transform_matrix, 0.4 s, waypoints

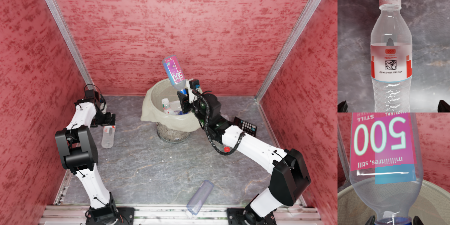R 436 -6 346, 87 48 -6, 48 -87 0, 31. L 425 404 107, 26 1 -97, 9 -100 1, 89. Camera -112 55 880, 63 0 -78, 1 -100 0
right matrix: 0.055 0.485 0.873 0.436 0.033 -0.875 0.484 -0.006 0.998 0.002 -0.064 0.346; gripper: 0.031
left matrix: 0.962 0.094 0.257 0.425 0.093 -0.996 0.014 0.404 0.257 0.010 -0.966 0.107; gripper: 0.089

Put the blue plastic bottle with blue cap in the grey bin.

right matrix: 0.064 0.485 0.872 0.435 0.031 -0.875 0.484 -0.007 0.997 -0.004 -0.071 0.346; gripper: 0.071
left matrix: 0.960 0.104 0.260 0.433 0.100 -0.995 0.026 0.407 0.261 0.001 -0.965 0.093; gripper: 0.090
